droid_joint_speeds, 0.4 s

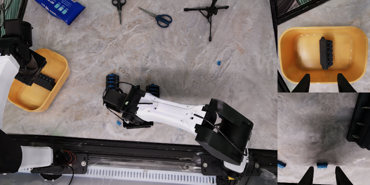R joints 65 114 78 -56 -1 61, 150 19 21, -1 -2 -100, 7 -100 2, 35. L joints 6 87 71 -63 -16 -56, 296 384 139, 15 30 -94, 90 -45 0, 45. Camera -2 -5 845, 31 3 -95, 1 -100 -3

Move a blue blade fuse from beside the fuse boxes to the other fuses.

[0.00, 0.01, -0.01, 0.02, -0.01, -0.03, 0.60, 0.00, 0.00, 0.00, 0.00, 0.00, 0.00, 0.49]
